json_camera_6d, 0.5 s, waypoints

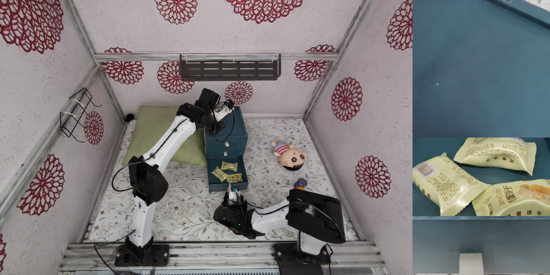R 112 257 873, -5 -39 92, 100 -5 3, 35. L 53 -52 844, 43 10 90, 59 72 -36, 46. Camera 885, -1 -64 -77
{"right": {"position": [0.112, 0.257, 0.873], "rotation": [-0.036, -0.918, -0.394, 0.998, -0.052, 0.032], "gripper": 0.035}, "left": {"position": [0.053, -0.052, 0.844], "rotation": [0.687, -0.684, -0.246, 0.589, 0.722, -0.362], "gripper": 0.046}}

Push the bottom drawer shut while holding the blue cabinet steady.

{"right": {"position": [0.112, 0.257, 0.873], "rotation": [-0.036, -0.918, -0.394, 0.998, -0.052, 0.032], "gripper": 0.036}, "left": {"position": [0.052, -0.044, 0.864], "rotation": [0.662, -0.699, -0.271, 0.599, 0.711, -0.369], "gripper": 0.046}}
